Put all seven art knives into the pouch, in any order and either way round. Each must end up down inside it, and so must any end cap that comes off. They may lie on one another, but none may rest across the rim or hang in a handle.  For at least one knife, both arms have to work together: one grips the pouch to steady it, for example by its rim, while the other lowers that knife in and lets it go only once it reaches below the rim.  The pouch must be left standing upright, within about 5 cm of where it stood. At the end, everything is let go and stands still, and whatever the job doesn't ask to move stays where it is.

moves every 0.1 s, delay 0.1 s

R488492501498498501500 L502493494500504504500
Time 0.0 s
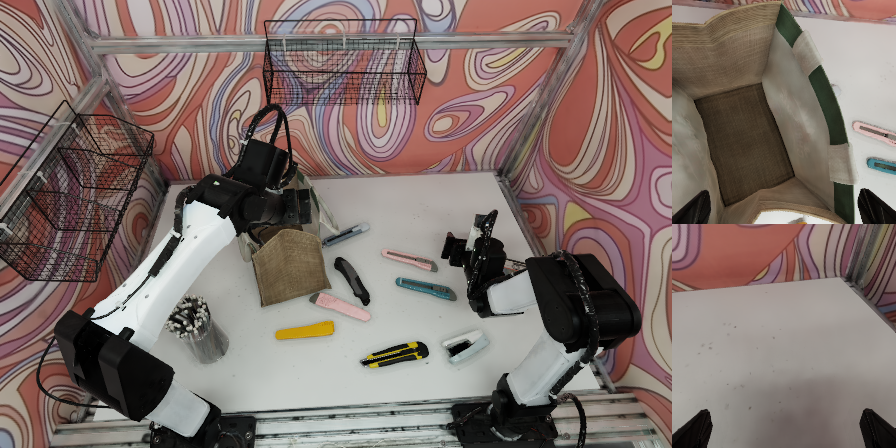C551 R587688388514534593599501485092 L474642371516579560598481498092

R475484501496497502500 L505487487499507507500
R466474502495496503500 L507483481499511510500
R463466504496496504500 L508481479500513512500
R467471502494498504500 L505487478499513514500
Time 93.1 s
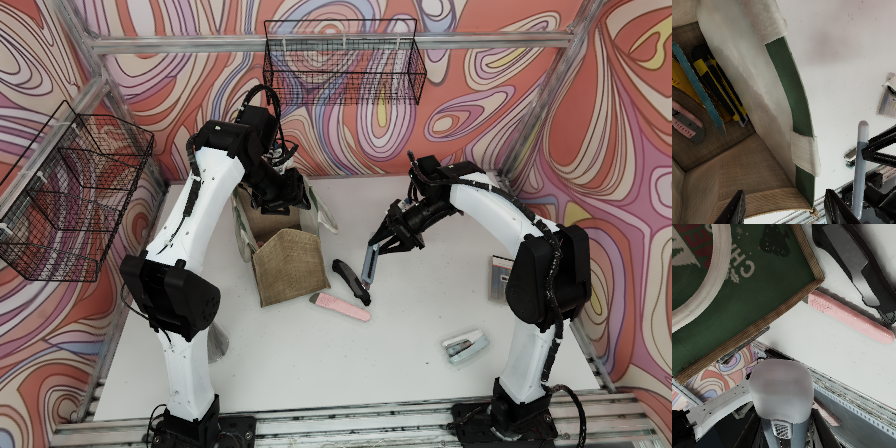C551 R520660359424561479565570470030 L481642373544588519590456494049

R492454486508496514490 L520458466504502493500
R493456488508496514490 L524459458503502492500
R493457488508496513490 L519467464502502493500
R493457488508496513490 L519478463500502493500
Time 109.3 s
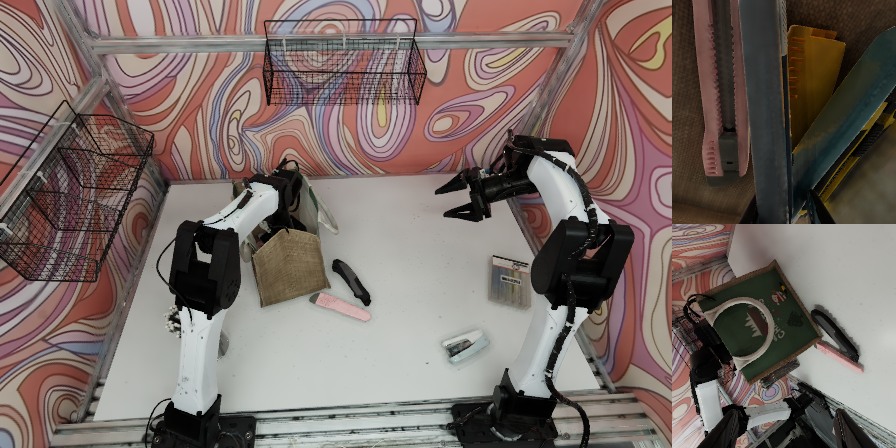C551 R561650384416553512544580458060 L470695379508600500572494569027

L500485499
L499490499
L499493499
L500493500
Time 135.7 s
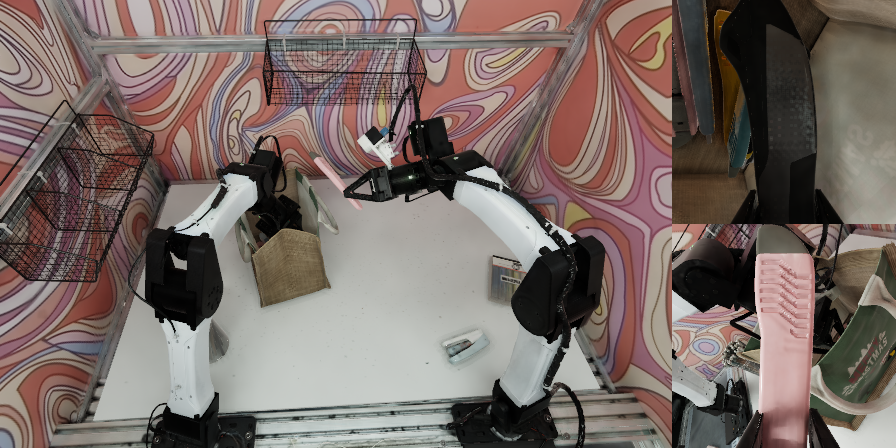C551 R506632374407536503529567568028 L474679384536592515562465571034

R500507501 L498517493494499502490
R500507501 L498515494495499502490
R500507501 L499511494496500501490
R500506501 L499506496
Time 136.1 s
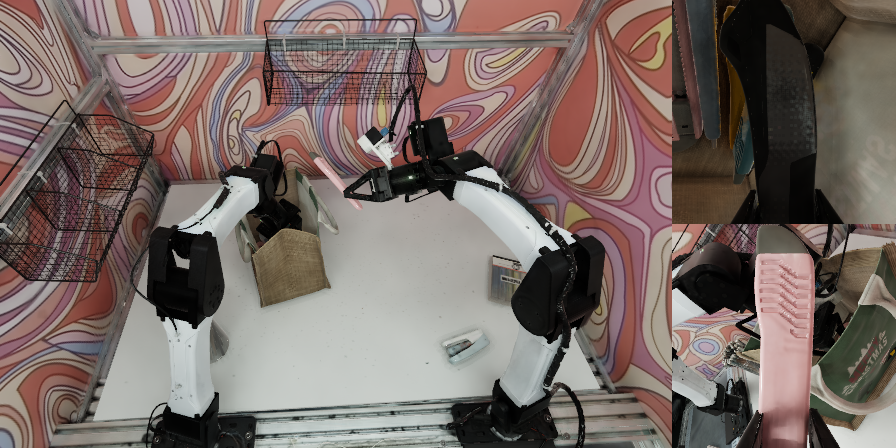C551 R506633374407537503529568568028 L474683383535593512561468572034

R500505501 L500501498
R500504501
R500504501
R500503501
R500503501
R500503501
R500502501
R500502501
R500502501
hold
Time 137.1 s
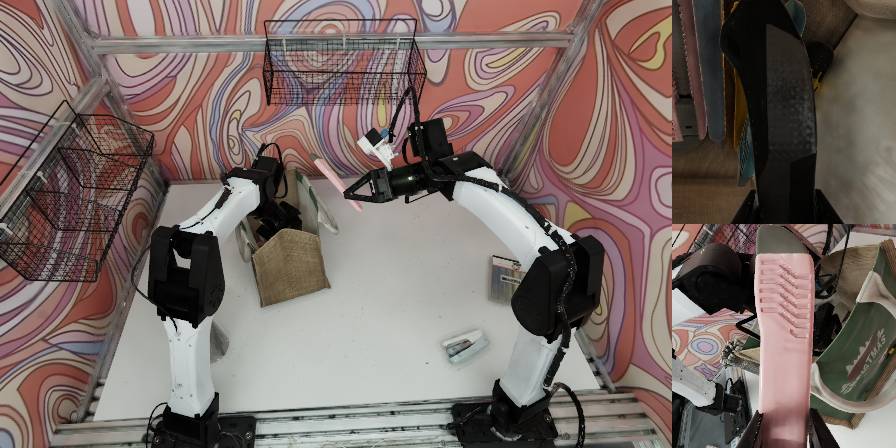C551 R506633375407537503529568568028 L474684382534593510561469573034

hold
hold
hold
L500508503501497504490
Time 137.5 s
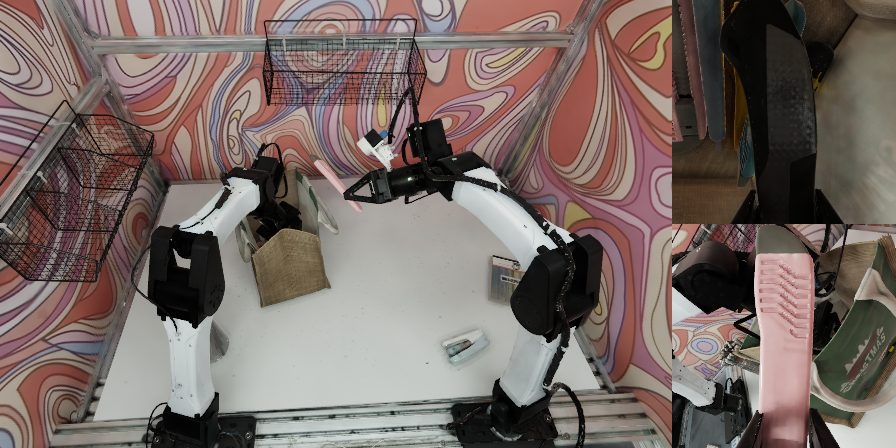C551 R506634375407538503530568567028 L474684382534593510561469573034

L499517505501494507490
L498522507502492510490
L497523509504491511490
L496518511505491510490
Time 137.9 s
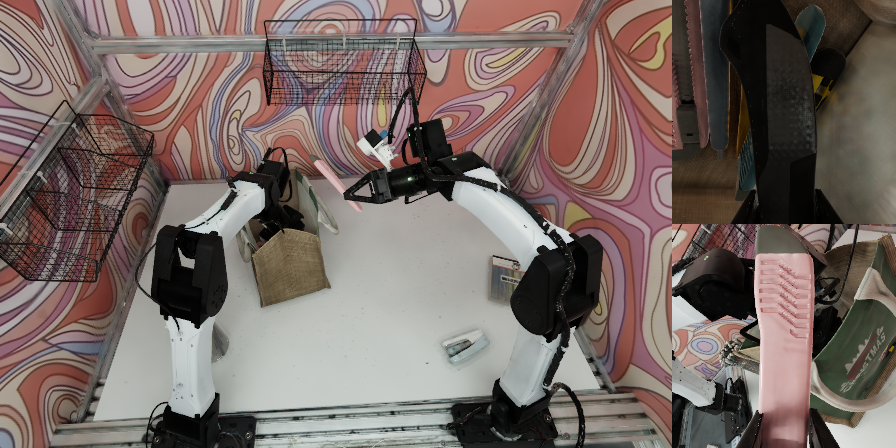C551 R506634375407538503530568567028 L474688382528595512561473574034

L494515511505491509490
L494509509504493506490
L494506506502495504490
L495504504501496503515
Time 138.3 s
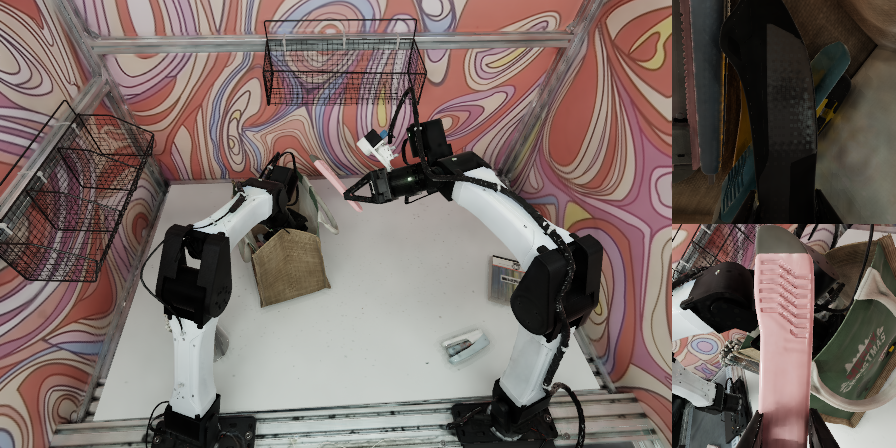C551 R506634375407538503530568567028 L474692384520597516559475577034

L496503503500497502515
L497503502500498501511
L498503502
L499502502
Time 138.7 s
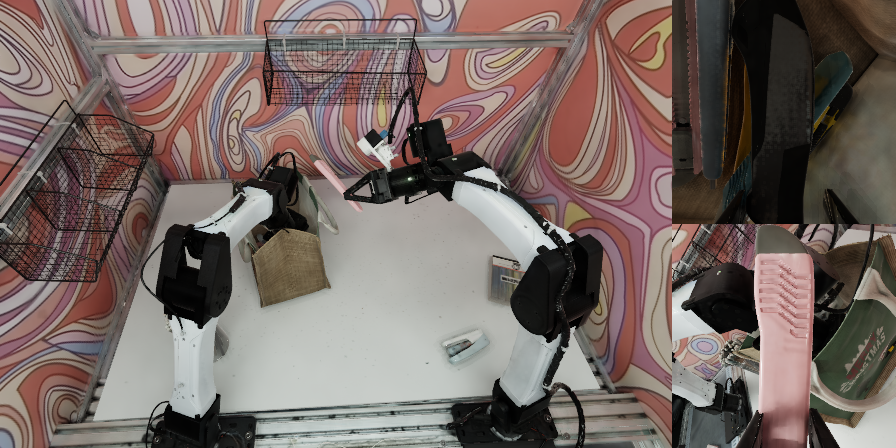C551 R506634375407538503530568567028 L473692384519597517558475578048

L499502502
L498490500
L497478499
L497466498500503499500
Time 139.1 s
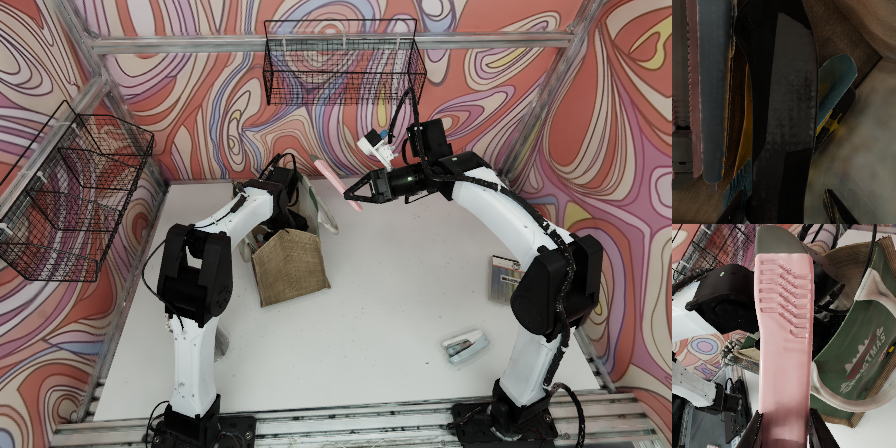C551 R506634375407537503530568567028 L473692384518597517557476578048

L497457498501506497500
L497455494501510495500
L495456490500513494500
L495452485501515494500
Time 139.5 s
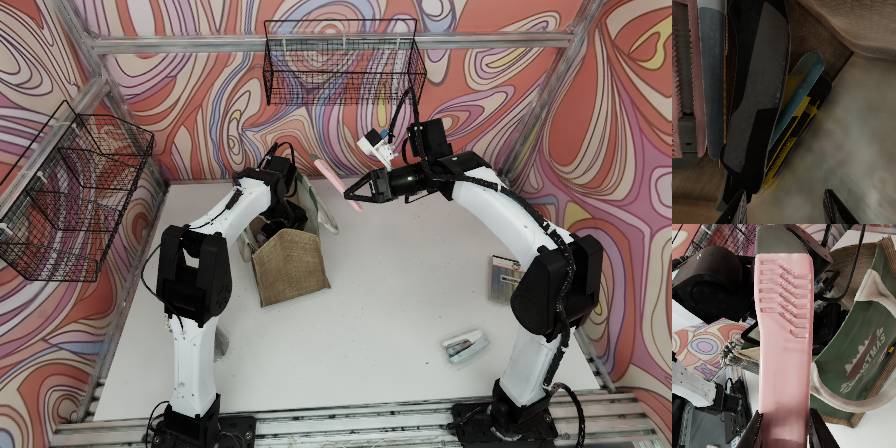C551 R506634375407537503530568567028 L473685385520597516560475576048

L497445484504516493500
L498440482506517493500
L498436482507517493500
L497437484508515493500
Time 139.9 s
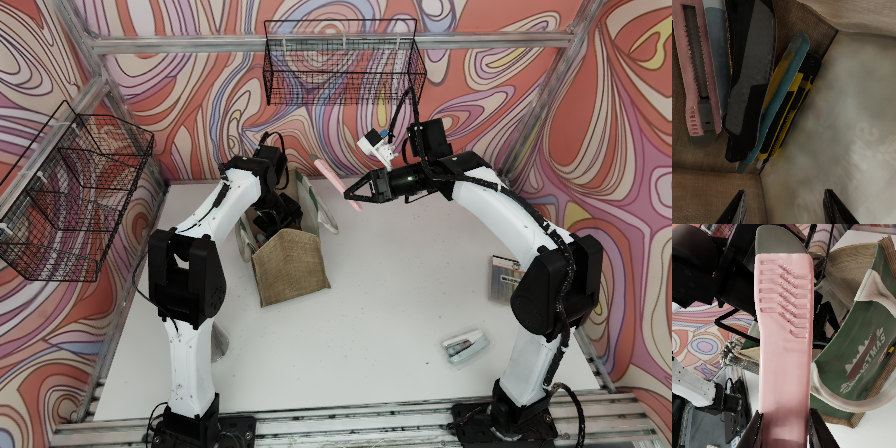C551 R506634375407537503530568567028 L472673382526595514569471566048

L497441484508514494500
L497446483508512495500
L498448483508511495500
L499449483508510496500
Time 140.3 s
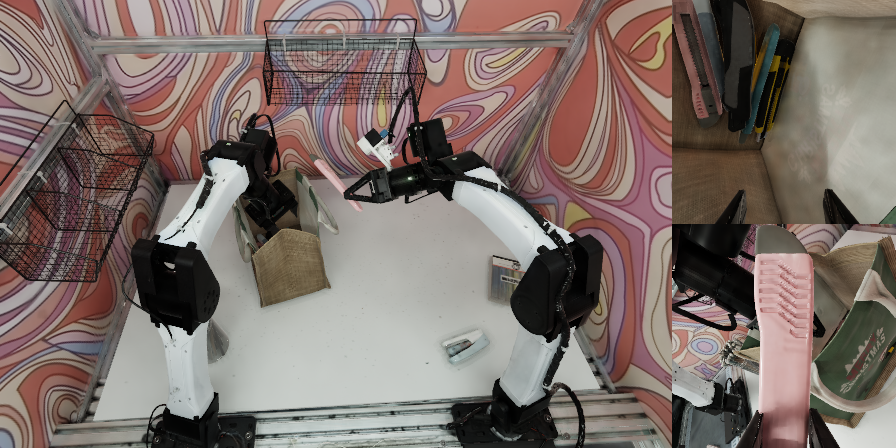C551 R506634375407537503530568567028 L471661380531594517574465558048

L500448484509508496500
L501448484510507496500
L502449482510507495500
L504449481510506495500
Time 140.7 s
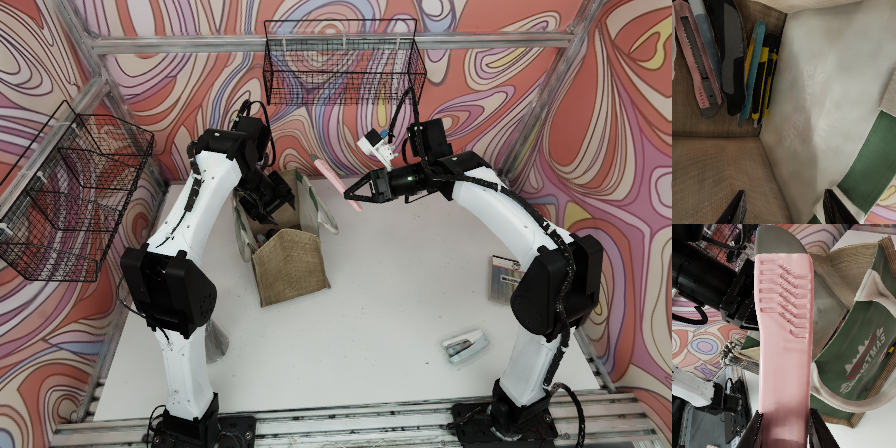C551 R506634375407537503530568567028 L471651377533592520576461552048

L506449481510506495500
L507450480511505495500
L509451479511505496500
L513452477511504495500
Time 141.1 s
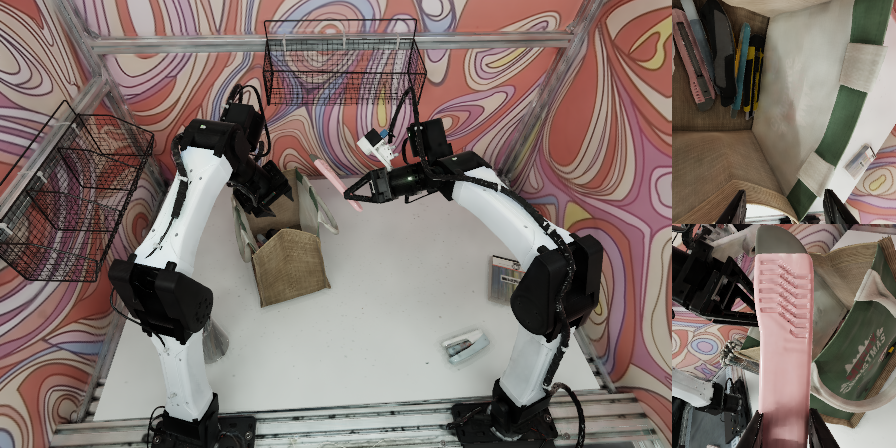C551 R506634375407537503530568567028 L472642375535590526576457548048

L514451478512503495500
L519451478514501494500
L524449479516499494500
L531452488517497493500
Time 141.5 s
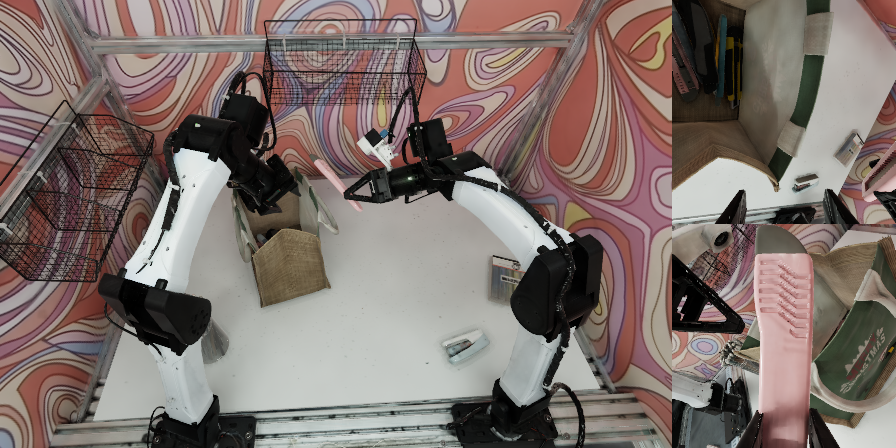C551 R506634375407537503530568567028 L477632370538587532576451542048

L533459497517496493500
L526468504515495493500
L520475511513495494500
L515480514511495495500
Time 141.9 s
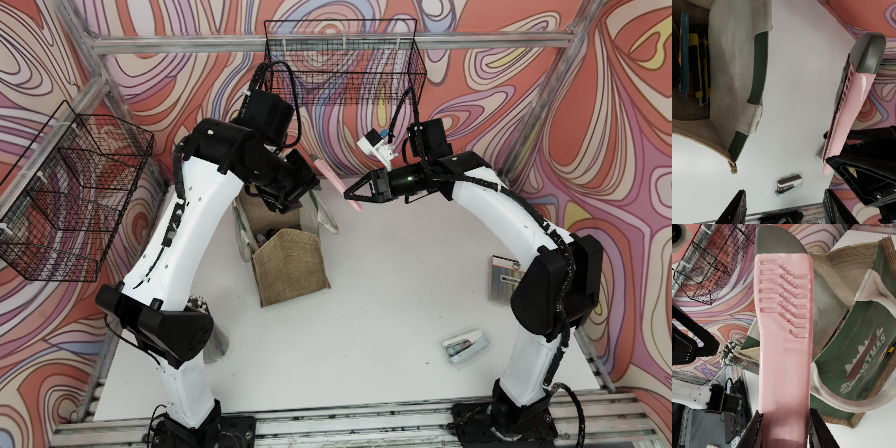C551 R506634375407537503530568567028 L488625368540582542574444537048

L513484513509496496500
L513488513508498496500
L513490512507499497500
L512490511506499497500
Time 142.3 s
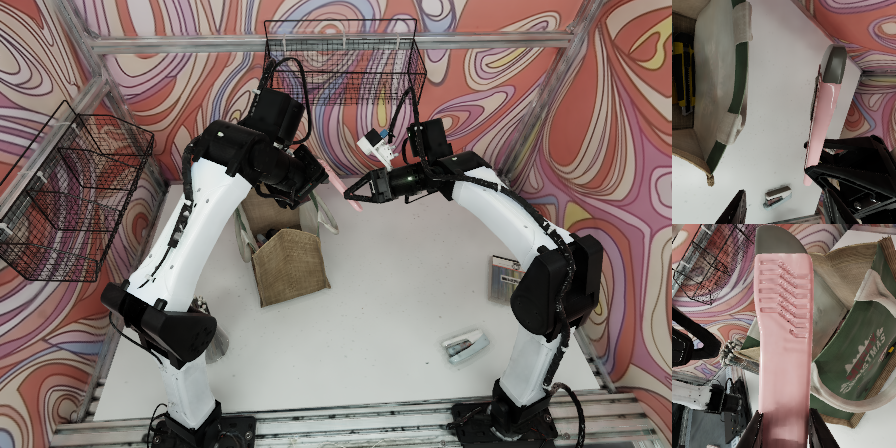C551 R506634375407537503530568567028 L491624371540579547572441537048

L511490509506499497500
L511489509506500497500
L510488508506500497500
L509489508506500497500
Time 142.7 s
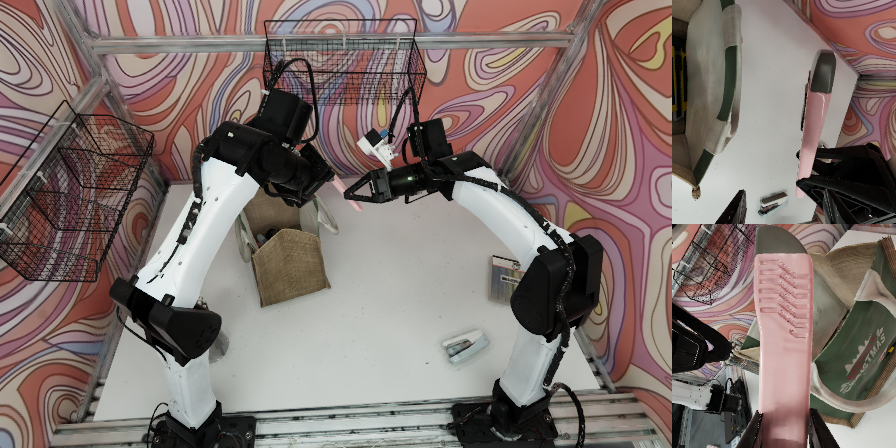C551 R506634375407537503530568567028 L494625374539578549571441537048

L507489506506500497500
L505488504505500497500
L504489502505501498500
L503490501504501498500
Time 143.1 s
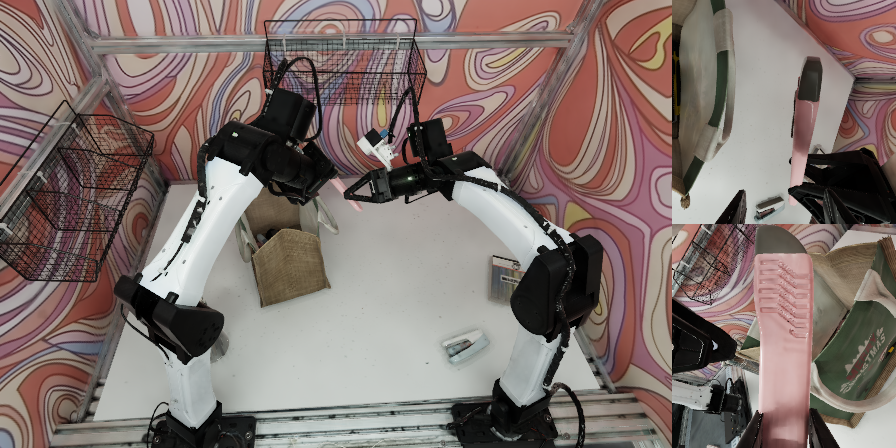C551 R506634375407537503530568567028 L495625375539577550570440537048

L503490501504501498500
L503490500504501498500
L503491500503501498500
L502492499503501499500
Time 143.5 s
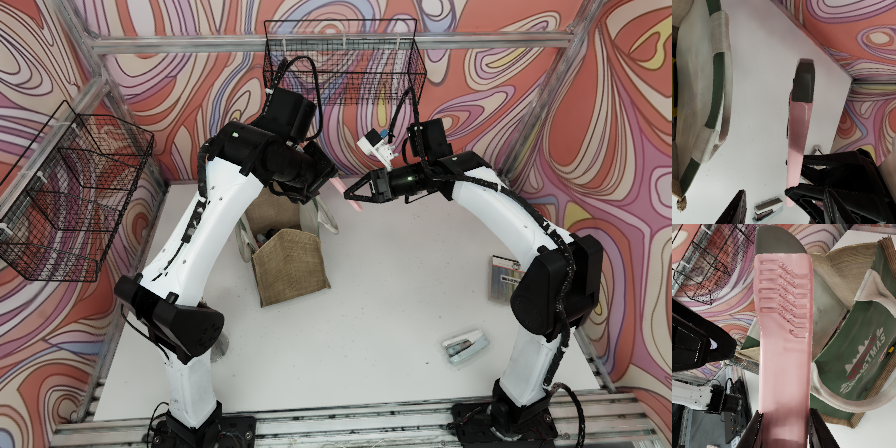C551 R506634375407537503530568567028 L496624375540576551570439536048

L500493499
L499494499
L499494498
L499495498
